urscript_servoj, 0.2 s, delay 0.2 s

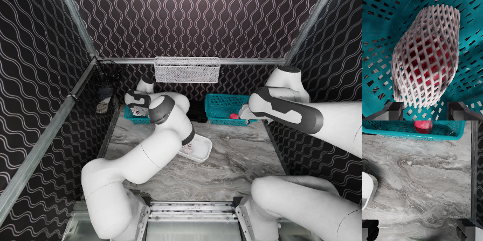R joints 0 -37 0 -158 -1 120 46, 329 -310 319, -2 -1 -100, -2 -100 1, 78. L joints -56 68 63 -108 -44 136 107, 621 388 96, 0 47 -88, -63 -69 -36, 45. Camera -124 61 886, 63 0 -78, 0 -100 0
servoj([-0.0078, -0.6517, -0.0058, -2.7646, -0.0126, 2.0892, 0.8014]) # right
rq_move(0) # right
servoj([-0.9737, 1.1917, 1.1031, -1.8769, -0.7745, 2.3748, 1.8668]) # left
rq_move(108) # left

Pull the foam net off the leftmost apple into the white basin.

servoj([-0.9154, 1.2239, 1.0493, -1.8492, -0.7953, 2.4490, 1.9059]) # left
rq_move(101) # left
